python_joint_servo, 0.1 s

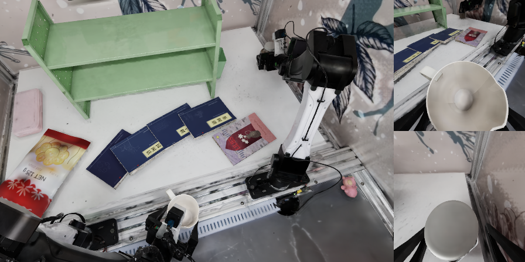R joints -28 120 60 31 -23 -12, 494 -504 59, 89 -5 -46, -6 -100 0, 92. L joints -127 92 37 -26 -61 -78, -27 21 73, 66 -58 -48, -67 -74 -3, 92. Camera -126 7 714, 47 -15 -87, -29 -96 0
right.servo_j([-0.490, 2.096, 1.055, 0.542, -0.396, -0.202])
right.gripper.move(0.092)
left.servo_j([-2.209, 1.603, 0.650, -0.451, -1.065, -1.360])
left.gripper.move(0.092)

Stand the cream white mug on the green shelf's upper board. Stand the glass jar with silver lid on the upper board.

right.servo_j([-0.481, 2.096, 1.052, 0.553, -0.390, -0.193])
left.servo_j([-2.183, 1.604, 0.634, -0.342, -1.070, -1.285])
